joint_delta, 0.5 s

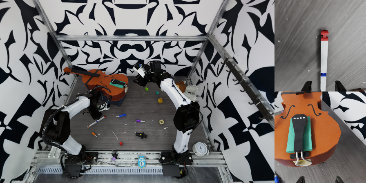R joints 20 108 104 -36 -35 -26, 450 -36 280, 40 76 -51, 89 -46 0, 34. L joints -12 94 60 -56 0 41, 269 247 58, 0 1 -100, -80 -60 -1, 27. Camera -137 -39 897, 61 -1 -79, 0 -100 1

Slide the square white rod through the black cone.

R500500500501500500500 L493526461560498498499
